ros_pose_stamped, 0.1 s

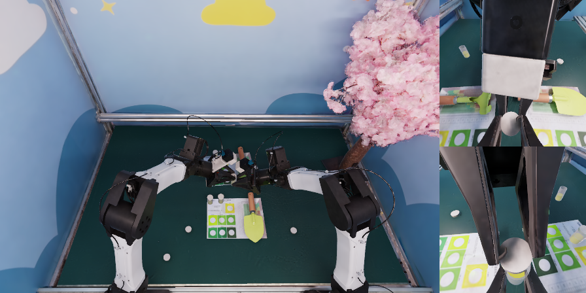R 383 -6 84, 8 90 -42, 100 -9 1, 19. L 381 10 130, 8 -88 -47, -100 -9 0, 22. Camera -129 64 895, 65 -1 -76, 0 -100 1
right_pose: {position: {x: 0.3834, y: -0.0058, z: 0.0842}, orientation: {x: -0.619, y: -0.572, z: -0.399, w: 0.361}}
right_gripper: {position: 0.0194}
left_pose: {position: {x: 0.3814, y: 0.0104, z: 0.1305}, orientation: {x: 0.633, y: -0.578, z: 0.381, w: 0.348}}
left_gripper: {position: 0.0216}

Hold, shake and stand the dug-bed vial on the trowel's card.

right_pose: {position: {x: 0.3821, y: -0.0053, z: 0.0848}, orientation: {x: -0.615, y: -0.574, z: -0.397, w: 0.365}}
right_gripper: {position: 0.0067}
left_pose: {position: {x: 0.3816, y: 0.0102, z: 0.1297}, orientation: {x: 0.633, y: -0.577, z: 0.381, w: 0.348}}
left_gripper: {position: 0.0084}
